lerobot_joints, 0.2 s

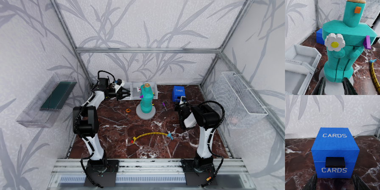R joints 10 121 36 77 17 2, 469 -272 81, 98 -11 -15, -11 -99 0, 52. L joints 2 108 84 -27 74 44, 429 153 238, 18 -96 -22, -97 -21 11, 24. Camera -120 57 887, 63 -1 -77, 0 -100 1
{"right_j1.pos": 10.0, "right_j2.pos": 121.1, "right_j3.pos": 36.0, "right_j4.pos": 77.1, "right_j5.pos": 16.8, "right_j6.pos": 2.0, "right_grip.pos": 58, "left_j1.pos": 2.2, "left_j2.pos": 108.2, "left_j3.pos": 84.3, "left_j4.pos": -27.1, "left_j5.pos": 74.1, "left_j6.pos": 43.8, "left_grip.pos": 27}

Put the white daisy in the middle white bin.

{"right_j1.pos": 10.0, "right_j2.pos": 121.1, "right_j3.pos": 36.0, "right_j4.pos": 77.1, "right_j5.pos": 16.8, "right_j6.pos": 2.0, "right_grip.pos": 58, "left_j1.pos": 0.5, "left_j2.pos": 105.6, "left_j3.pos": 82.1, "left_j4.pos": -9.8, "left_j5.pos": 76.4, "left_j6.pos": 32.9, "left_grip.pos": 26}
